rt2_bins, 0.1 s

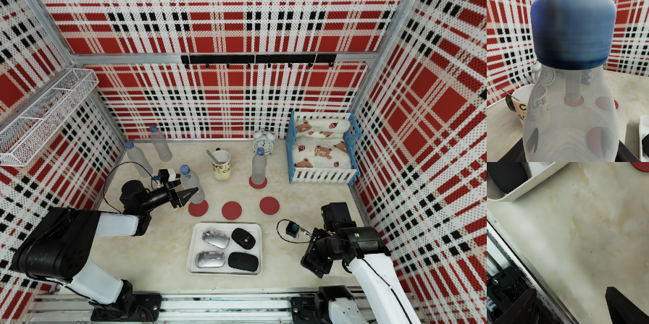R 137 -258 123, 16 22 -96, 85 -53 2, 65. L 358 136 179, 51 -86 -2, -86 -51 -2, 58. Camera -49 -60 796, 64 1 -77, 1 -100 0

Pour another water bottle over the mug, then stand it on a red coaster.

0 128 128 128 128 128 128 62 128 128 121 129 130 128 203
